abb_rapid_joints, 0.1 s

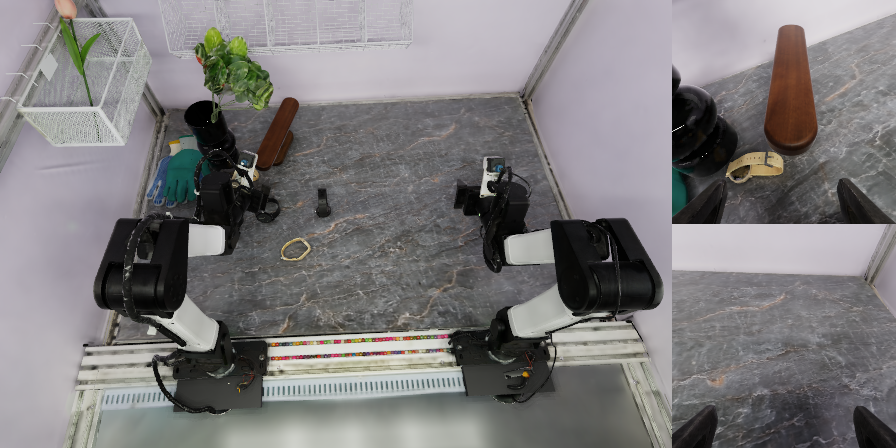R joints -1 89 19 48 3 -2, 379 -319 80, 92 -7 -38, -5 -100 5, 91. L joints -5 96 31 41 6 18, 423 248 87, 89 -18 -41, -30 -93 -23, 75. Camera -110 40 841, 46 0 -89, -4 -100 -2
T_ROB_R: MoveAbsJ [-0.9,89.2,18.9,48.1,2.7,-2.0], vmax, fine, tool0;
T_ROB_R: g_MoveTo 90.6;
T_ROB_L: MoveAbsJ [-5.3,95.8,31.1,40.7,5.6,18.0], vmax, fine, tool0;
T_ROB_L: g_MoveTo 75.2;

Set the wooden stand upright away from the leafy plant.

T_ROB_L: MoveAbsJ [-5.5,96.2,32.2,42.2,6.6,18.7], vmax, fine, tool0;
T_ROB_L: g_MoveTo 74.7;
